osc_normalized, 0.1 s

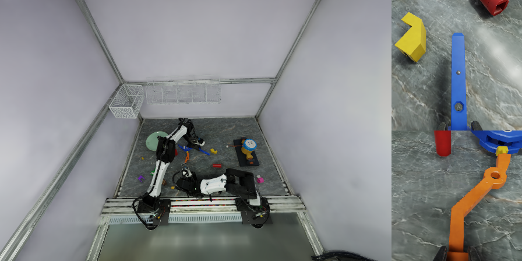R 201 113 43, 81 29 -50, 35 -94 2, 18. L 378 15 44, -37 -61 -70, -85 53 -1, 18. Camera -108 38 889, 62 0 -78, -2 -100 -1

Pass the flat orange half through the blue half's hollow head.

[0.017, 0.002, 0.000, 0.000, 0.000, 0.000, 1.00, 0.000, 0.000, 0.000, 0.000, 0.000, 0.000, 1.00]
